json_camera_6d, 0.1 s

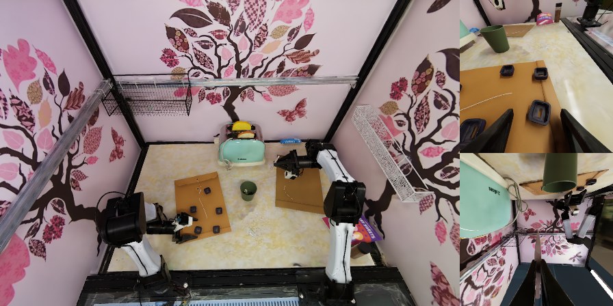R 212 47 874, -98 7 17, -6 75 -66, 9. L -159 337 868, 90 19 39, 8 80 -59, 71. Camera 907, 0 -65 -76
{"right": {"position": [0.212, 0.047, 0.874], "rotation": [0.172, 0.661, 0.731, -0.065, 0.748, -0.661], "gripper": 0.009}, "left": {"position": [-0.159, 0.337, 0.868], "rotation": [0.423, -0.566, -0.708, 0.085, 0.802, -0.591], "gripper": 0.071}}

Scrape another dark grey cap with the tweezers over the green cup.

{"right": {"position": [0.212, 0.047, 0.874], "rotation": [0.173, 0.661, 0.730, -0.065, 0.747, -0.662], "gripper": 0.000}, "left": {"position": [-0.158, 0.345, 0.868], "rotation": [0.406, -0.623, -0.669, 0.094, 0.757, -0.647], "gripper": 0.072}}
